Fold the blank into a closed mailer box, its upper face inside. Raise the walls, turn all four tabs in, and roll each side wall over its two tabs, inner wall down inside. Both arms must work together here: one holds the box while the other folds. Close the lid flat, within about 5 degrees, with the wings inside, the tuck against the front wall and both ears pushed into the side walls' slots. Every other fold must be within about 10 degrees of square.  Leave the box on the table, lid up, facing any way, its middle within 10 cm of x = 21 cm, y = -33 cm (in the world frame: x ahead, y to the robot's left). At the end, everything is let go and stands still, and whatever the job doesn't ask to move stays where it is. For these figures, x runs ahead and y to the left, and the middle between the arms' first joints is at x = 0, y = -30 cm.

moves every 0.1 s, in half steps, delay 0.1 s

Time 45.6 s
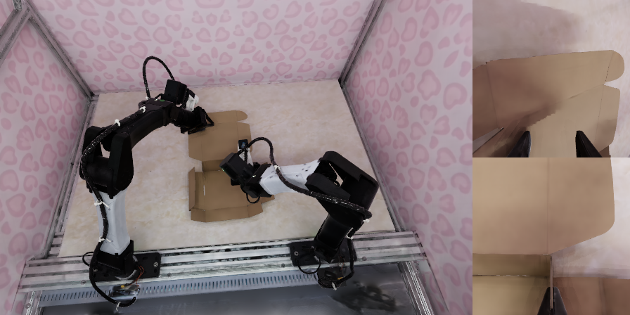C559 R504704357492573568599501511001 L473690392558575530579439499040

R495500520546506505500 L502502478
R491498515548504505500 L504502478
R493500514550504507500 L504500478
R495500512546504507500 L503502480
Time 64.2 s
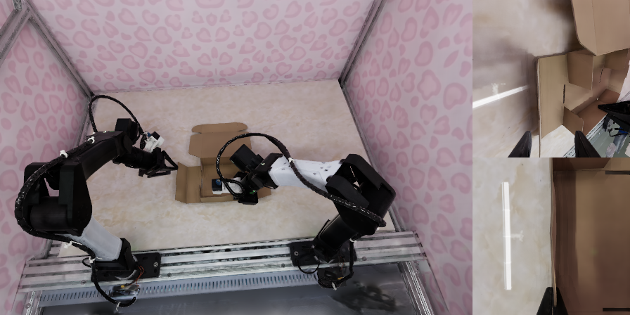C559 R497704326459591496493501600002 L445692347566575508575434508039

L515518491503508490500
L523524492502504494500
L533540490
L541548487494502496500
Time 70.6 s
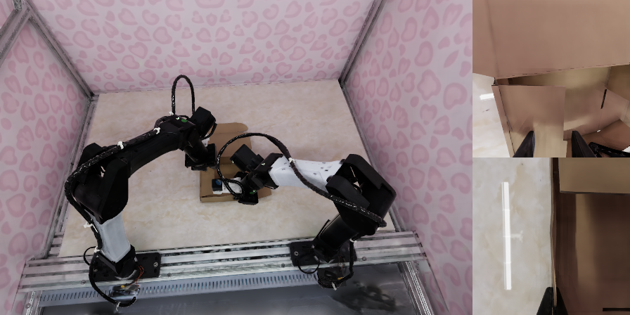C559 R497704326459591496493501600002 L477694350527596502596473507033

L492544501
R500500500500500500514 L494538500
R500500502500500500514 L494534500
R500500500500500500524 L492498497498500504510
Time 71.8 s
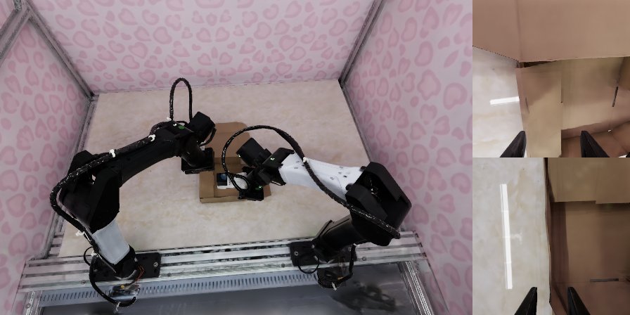C559 R502695327458591499498500600028 L473693346518598511598481505049

R564478476470542498492 L493498487553490522500
R562484470470542498491 L494494498553490520505
R552486472470538498495 L494494506549488517505
R542490473474532500500 L493494510543488515500
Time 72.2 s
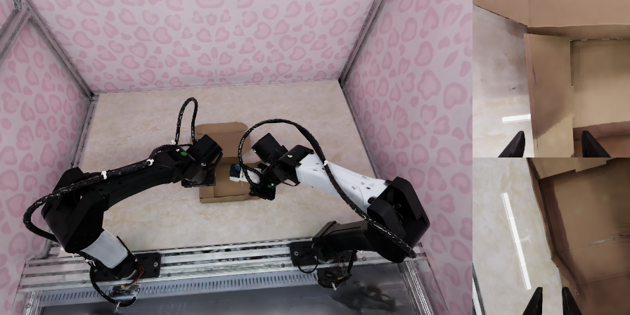C559 R512690326458591500519509598017 L472694339508595531600491502052

R526496478480520501500 L493494516533488510500
R521498479482516501495 L495492514530490508500
R519498481484514501495 L495490512526492508500
R519496485486514501500 L496492506526494508500
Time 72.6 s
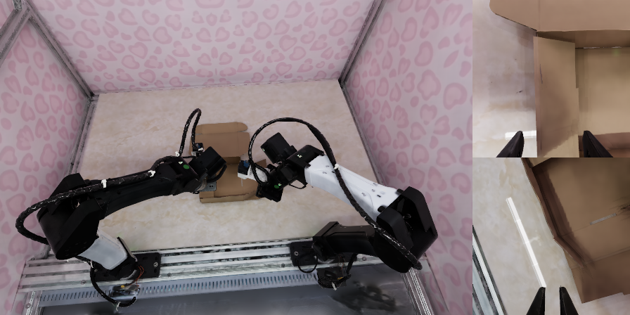C559 R516689324458591498531516594013 L471695338502590543600496504053

R519494485486514501500 L496494504524494508500
R517494485486512501500 L496494502522494508500
R517496485486512501500 L498494504522494508500
R513496485488512501500 L498492504520494505500
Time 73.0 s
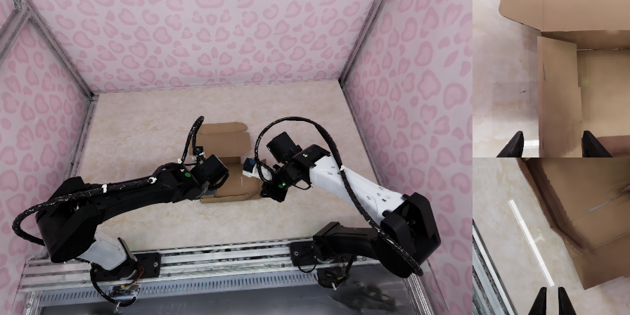C559 R519688323458591498538520590011 L471695337498587550600499505053

R507496486490508503500 L496494506518494505500
R503500488492504503500 L495492508514496503500
R501502490494502502500 L497492508510496503500
R501502492 L499494508508498501500
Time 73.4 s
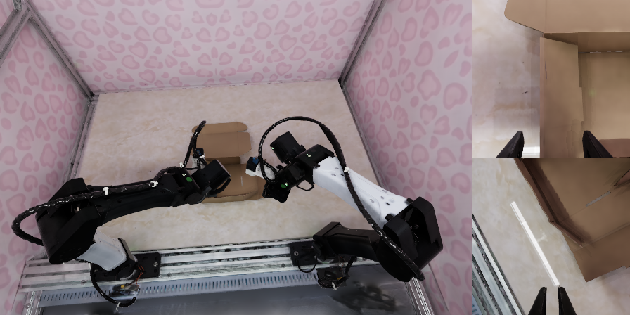C559 R521687323457590497542522588011 L470695337496584554600501506053

R499502492 L500494506508498501500
R499502492 L500494506508498501500
R498502494 L500496504506498502500
R498500496
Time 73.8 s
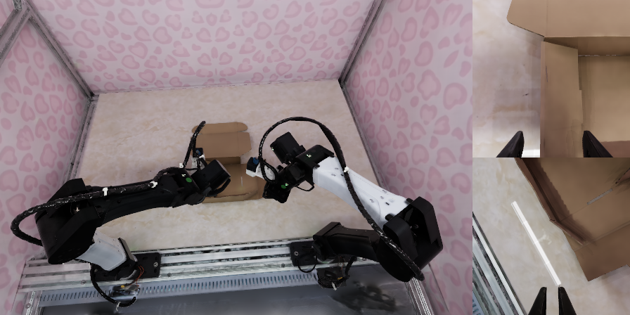C559 R521687322457590497542523588011 L470694337496583556600500507053

hold
hold
hold
hold
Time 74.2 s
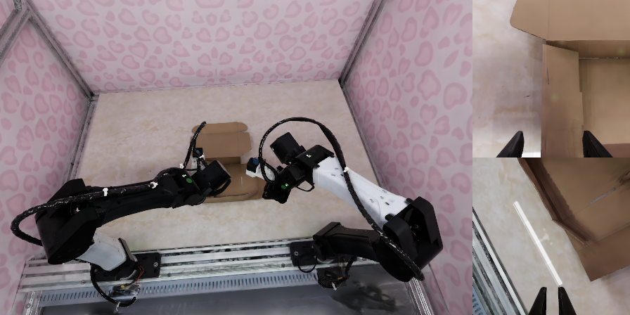C559 R521687322457590496542524587011 L470694338495582557600501507053

hold
R500502500494512500500 L503524512
R498506500488522501500 L505540520
R498506500486526501500 L502548524
R496508500484534501500 L499552516
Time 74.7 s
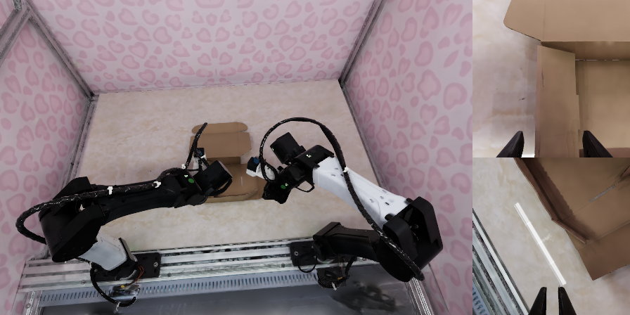C559 R521688321457590495547527584011 L471696339495582558600500508053

R496508504484536501500 L497544510
R494506506486534501500 L500538504
R493506508484538501500 L496528504498502500488
R491506507482544501500 L492520503498502500488
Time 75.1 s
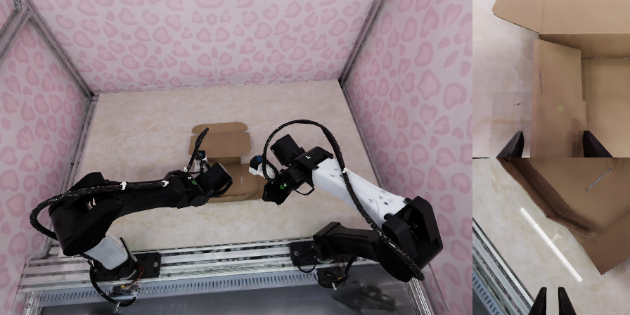C559 R521689320457590494558533574011 L471701340495582558600501508053

R492510505480550501500 L486514501498502500479
R492510505478552500500 L482514499496502502486
R491510507478554500500 L482510499496502502480
R489508509478552502500 L488504499496504500487
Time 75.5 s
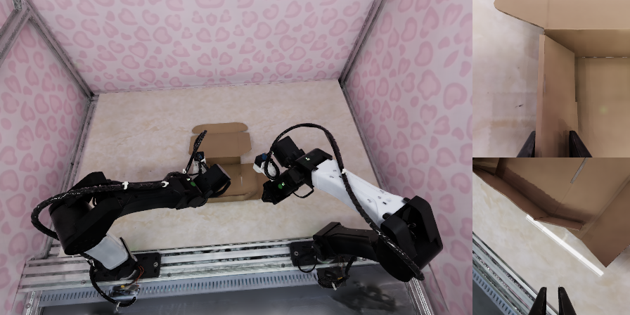C559 R521690320456590494575540553011 L470703340495581558600501508026

R487508507478552502495 L488502499498504500486
R487508507478552500495 L490500499498504498492
R487508507478554500494 L494500498498504498494
R487508507478554500500 L496500500
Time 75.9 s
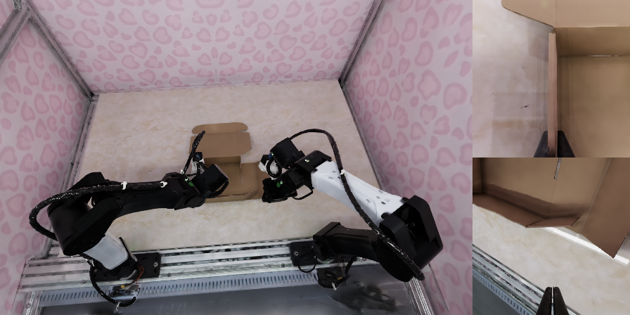C559 R520692320454589494585545526001 L468704340494581558600502508007

R491508507486538501500
R491502509494524502500
R493500510500512502500
R493498510
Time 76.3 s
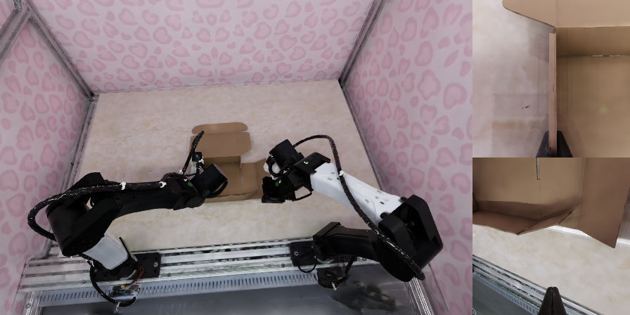C559 R519693320454589495588546506000 L468704340495581558600501507006

R493498508
R495500508
R495500508
R498500506
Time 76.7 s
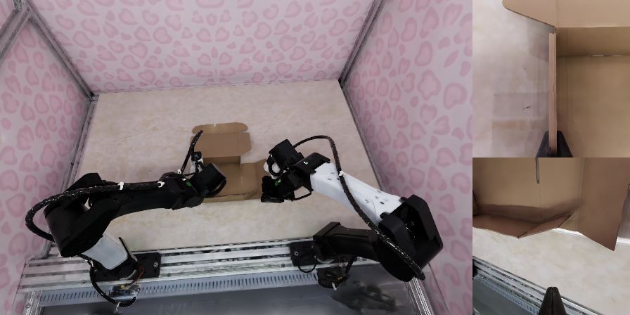C559 R519693321453588496588547504000 L468704341495582558600501507006

R500500504
hold
hold
hold
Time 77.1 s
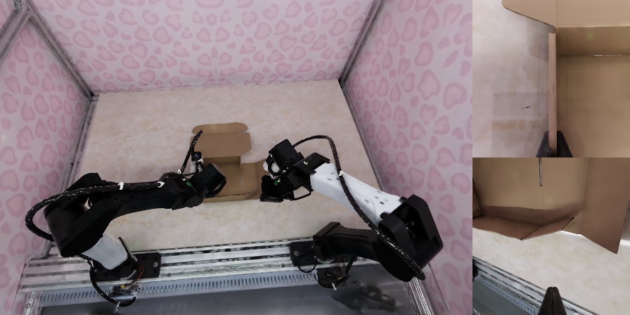C559 R518692321452588497588548505000 L468704340496582557600501507006

R482522501
R462542501500498498500
R466560506
R483564517
R497540542504506500500
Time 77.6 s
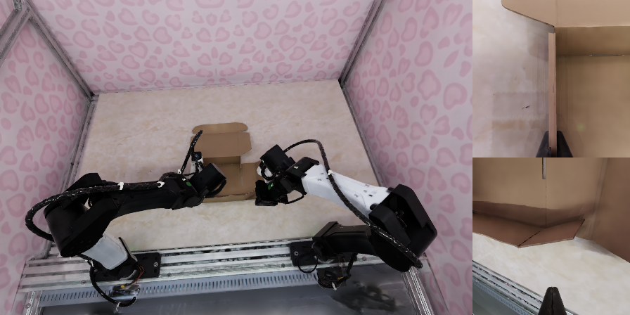C559 R514699320454589494588546507000 L468704340496582557600501506006

R500518562506504502500
R491502574506502502500
R479494573506498504500
R476488554506496504500
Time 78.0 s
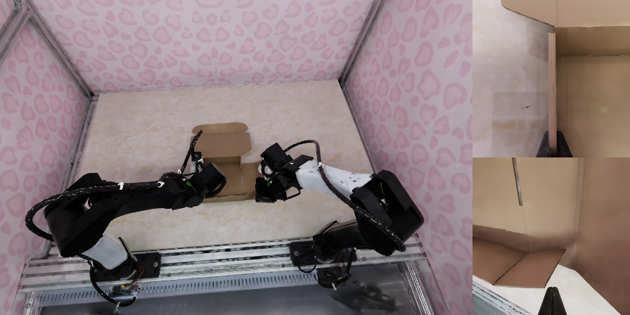C559 R515704325455589495589545503000 L468704340496582557600501506006

R475492540504496504500
R476494530
R474494530
R472494526
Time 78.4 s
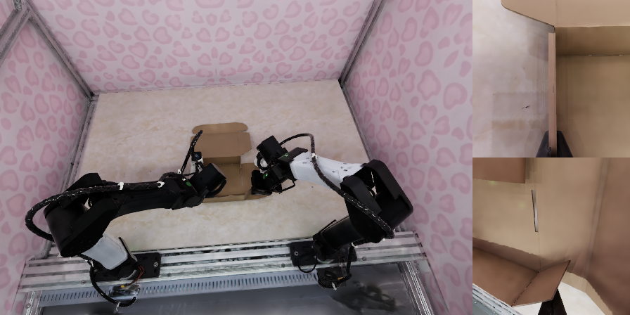C559 R512704332455589496589545505000 L468704340496582557600501506006

R474494522
R473496516
R477496514
R479496515
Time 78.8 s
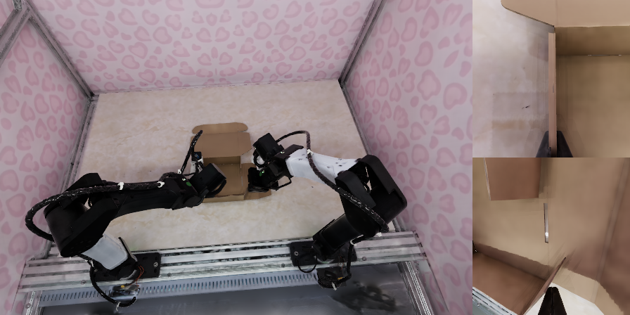C559 R509703334454589496589546506000 L468704340496582557600501506006

R479496513
R481496513
R481498511
R487498513
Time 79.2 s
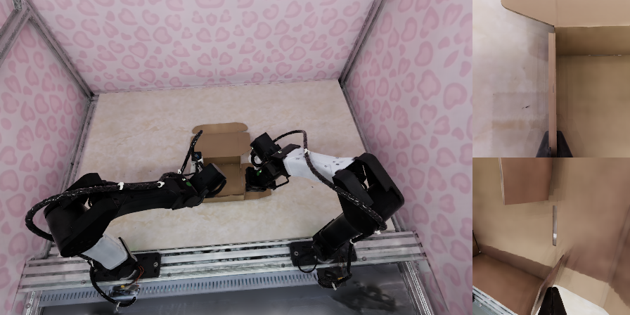C559 R507703334454589496588546506000 L468704340496582557600501506006

R489498511
R491498511
R491496511
R491496511
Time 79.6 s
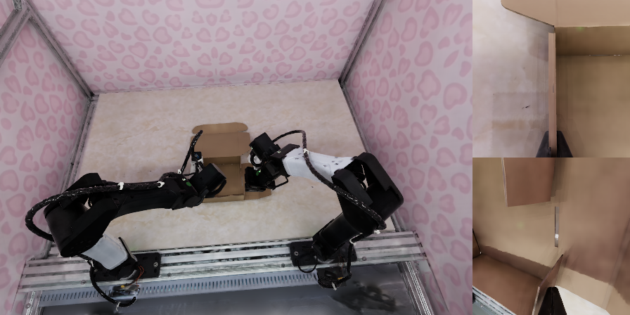C559 R507703334454589496588546506000 L468704340496582557600501506006

R493498510
R496500504
hold
hold
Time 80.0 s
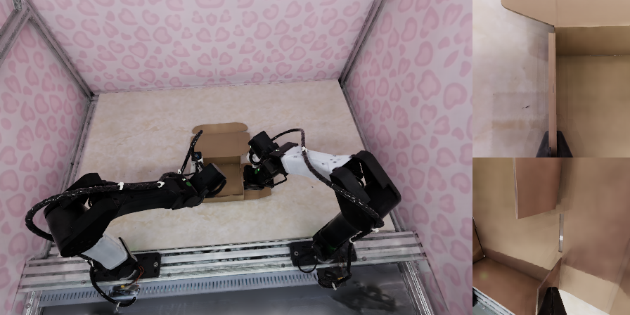C559 R506703336453588496588547506000 L468704340496582557600501506006

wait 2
R512496501
R524492502
R545462511499500512514
R563432518498498524512
R568430533500496532519
R558442536500492534510
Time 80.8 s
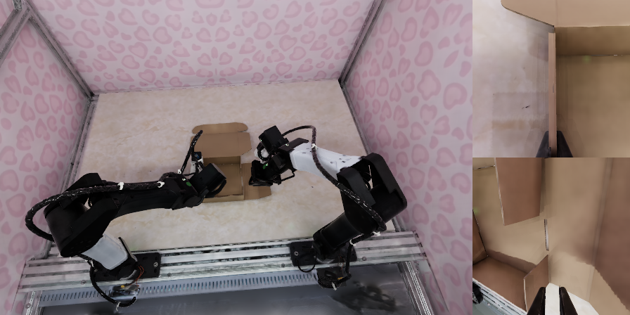C559 R513698340449586498586551502015 L468704340496582557600501506006

R550464536498486534515
R546476533496484532510
R546500529494484530513
R546516525496486528509
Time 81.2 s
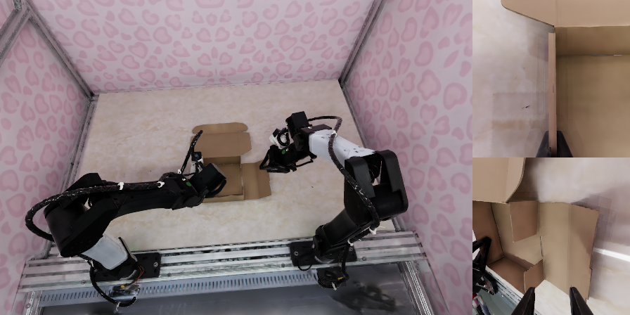C559 R522693349439580500580561501032 L468704340496582557600501506006

R535520510496488524505
R512518497499488518500
R493510489503490514500
R473508488503492512500
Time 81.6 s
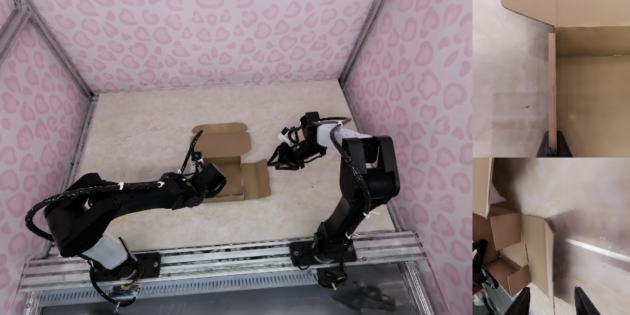C559 R530698355433574497574567501040 L468704340496582557600501506006

R465514486499494510500
R451524479495494510500
R445530478493498508500
R459524481493500508484
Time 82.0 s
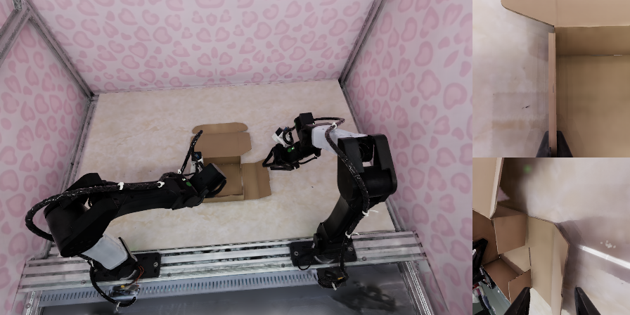C559 R524700355432573496573568507040 L468704340496582557600501506006

R475512486493502508484
R495508492495504508480
R503510488494502506488
R507514484494502506481
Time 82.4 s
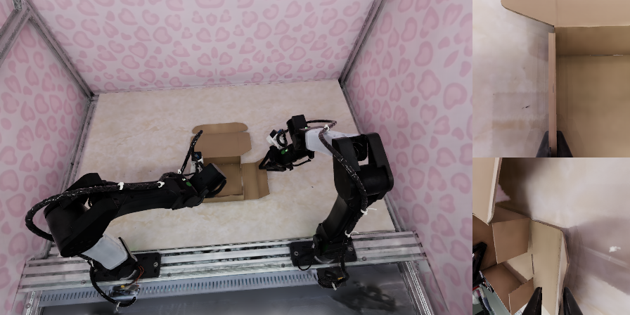C559 R521702355432573497573568507016 L468704340496582557600501506006

R509516485492500505487
R507512482493500508500
R503508482495498508500
R495494480496498500500
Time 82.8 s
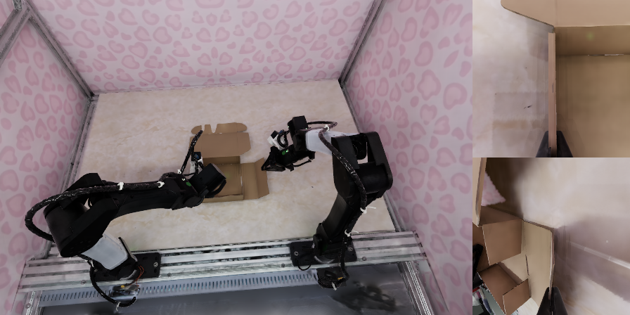C559 R522704355432573497573568505001 L467704340495582557600501507006

R493484479497498492500
R489470481497498482500
R483456483498498476500
R477446482498500474500
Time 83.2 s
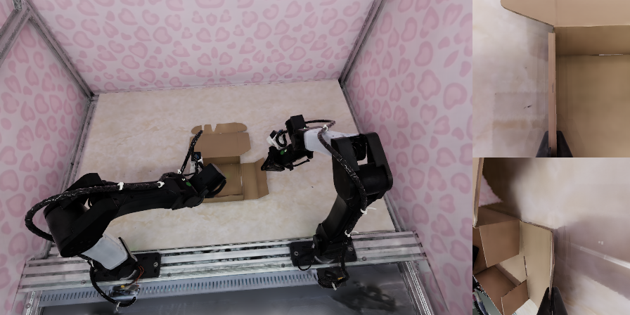C559 R521703355437577497577563506001 L467704340495582557600501507006

R473448480496500474500 L504498500
R467452478496500474500 L504498500
R463458479496502474500 L504498500
R461464477498502474500 L504498502
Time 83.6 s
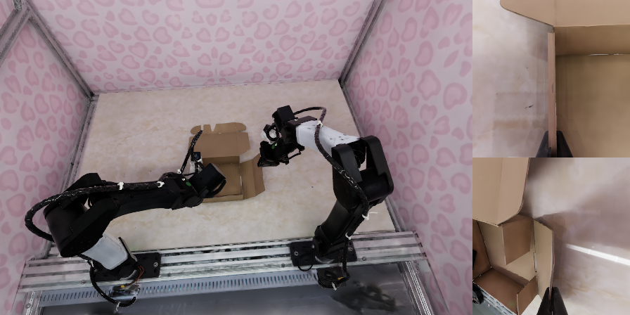C559 R517696355451587498587549507001 L467704340495582557600502507006

R461470477498502474500 L504498502
R463480477496502472500 L504498502
R469490480496502470500 L504498500
R479500483496502466500 L504500502
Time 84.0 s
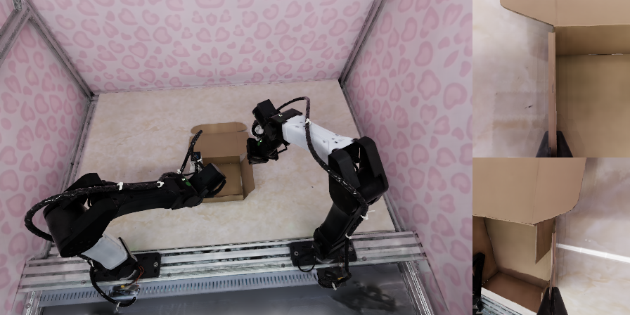C559 R509690354462592500592538507001 L467704340495582557600501507006

R485504483497502464500
R499504484496502472500
R505504484496502472500
R501504484496502472500
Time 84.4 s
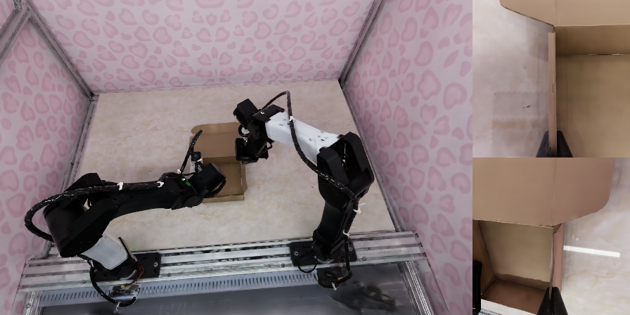C559 R504690354475597501597525507001 L467704340496582557600500507006

R501504486496500476500
R503504486495500486514
R505504486494500494512
R499502486494500504519
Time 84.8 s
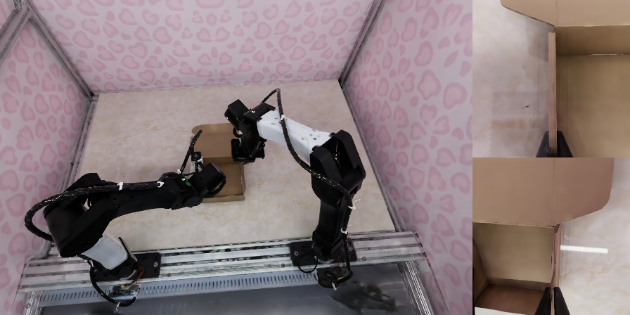C559 R504690353485599501599515507009 L468704340496582557600500507006

R495500488493500510511
R495500488493500510506 L496500500
R493498487493502514512 L496500500
R493498487493502516511 L496500500
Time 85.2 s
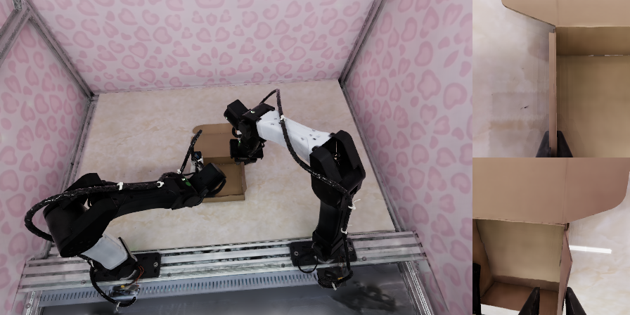C559 R502690353481598500598519508026 L468704341497582557600499507006

R495498488495502514506 L496500500
R499496488495500510500 L496500500
R503492490497502508500
R507492490498502506500
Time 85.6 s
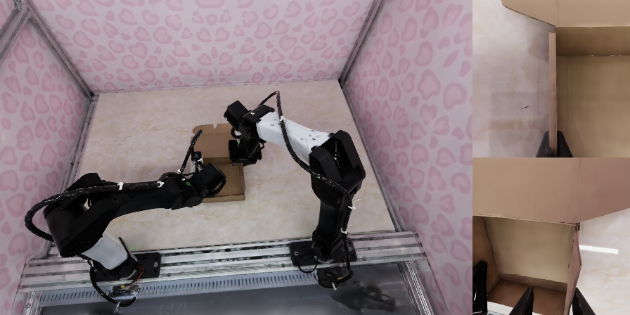C559 R500690352477597499597523508034 L468704341497582557600500507006

R507492492
R509492493
R508490495
R508494495
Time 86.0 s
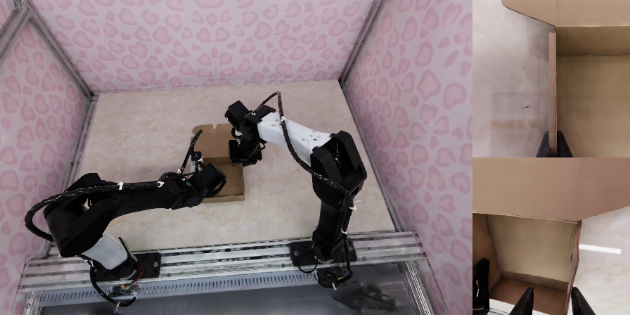C559 R500690352475597498597525507034 L468704340496582557600500507006

R504498496
R502502496
R502504498
R502504498
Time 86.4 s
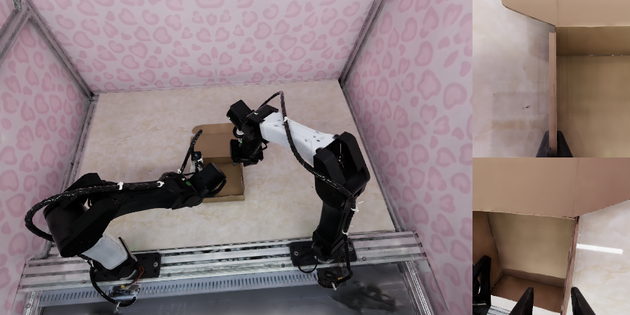C559 R500689351474597498596526507034 L468704341496582557600500507006

R502504498
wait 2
R488502501
R476504504
R466508504
R458514505
R456524503
R458528505
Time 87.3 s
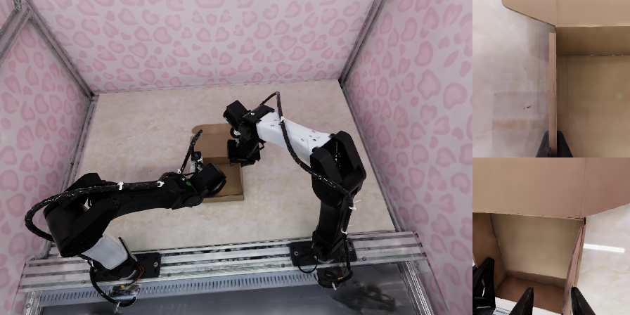C559 R498689351474597498596526506034 L467704341495582557600501507006

R461532509
R465536512
R473538512
R481544511
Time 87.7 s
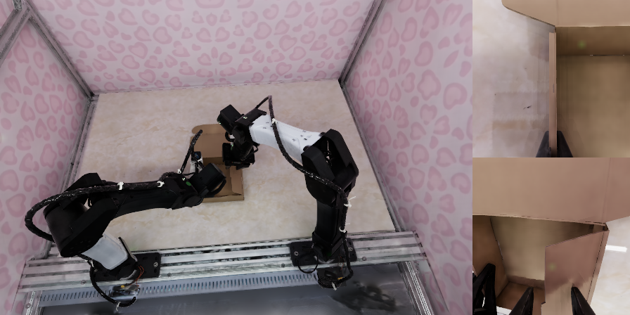C559 R494694351475597497597526505034 L467704341495582557600501507006

R491546507
R498548506
R502544506
R504540506
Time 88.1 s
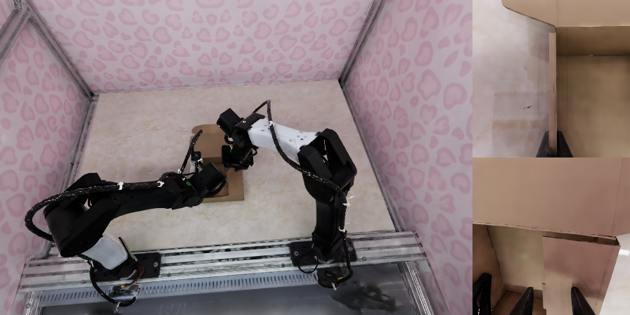C559 R493698351474596498596527505034 L467704341495582557600501507006

R504532506
R504528504
R506492504500498498510
R508460503500498498510
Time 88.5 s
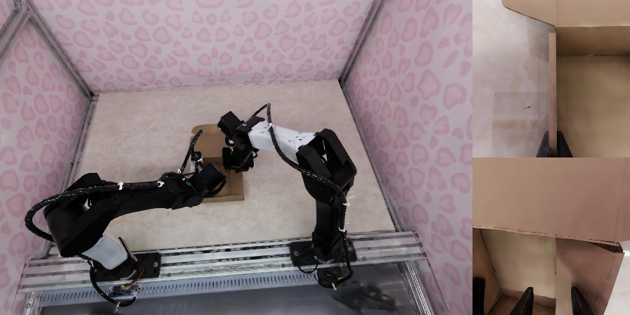C559 R493700351473596498596527505037 L467704341495582557600501507006

R516460503501498486511
R518464505504496476507
R520476505506496472500
R526494504504498466507
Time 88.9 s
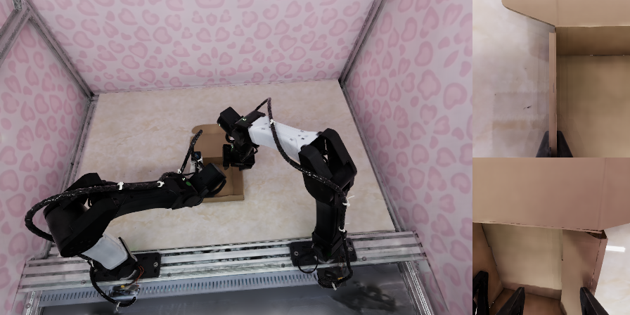C559 R495696351477597497597524504050 L467704341495582557600501507006

R528508498503496462506
R528514500501496458500
R524514500502498466500
R518510501502498476500
